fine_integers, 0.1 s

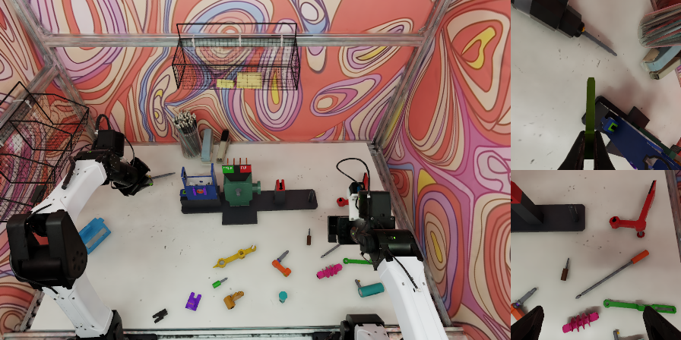R 255 -308 183, 61 -1 -79, -1 -100 1, 92. L 439 283 145, 42 -24 -87, 60 -65 47, 8. Camera -129 -56 880, 64 0 -77, -1 -100 0
25549,-30824,18273,29673,-66,10058,9240,43944,28300,14518,25046,10366,4346,771

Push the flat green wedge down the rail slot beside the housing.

25549,-30823,18272,29687,-42,10033,9240,42557,23665,14426,22141,12479,-814,0
